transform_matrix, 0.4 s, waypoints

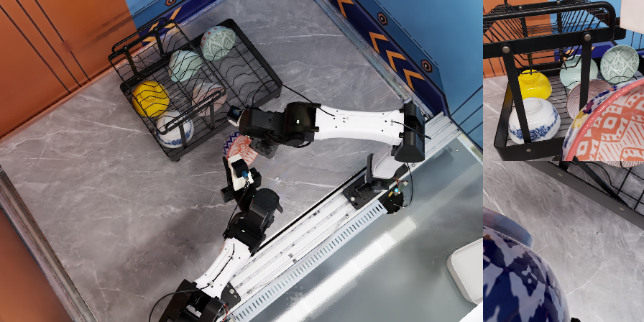R 264 -68 204, 37 12 -92, 44 -90 6, 11. L 256 36 219, 98 -15 -15, -17 -98 -7, 5. Camera -53 215 1426, 23 -17 -96, -60 -80 0
right matrix: 0.819 0.435 0.373 0.264 0.424 -0.898 0.117 -0.068 0.386 0.062 -0.921 0.204; gripper: 0.011
left matrix: 0.134 -0.167 0.977 0.256 -0.097 -0.983 -0.155 0.036 0.986 -0.074 -0.148 0.219; gripper: 0.005

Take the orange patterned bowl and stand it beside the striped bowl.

right matrix: 0.818 0.437 0.373 0.265 0.428 -0.897 0.112 -0.070 0.384 0.068 -0.921 0.205; gripper: 0.000
left matrix: 0.135 -0.160 0.978 0.256 -0.093 -0.985 -0.148 0.037 0.987 -0.071 -0.147 0.219; gripper: 0.000
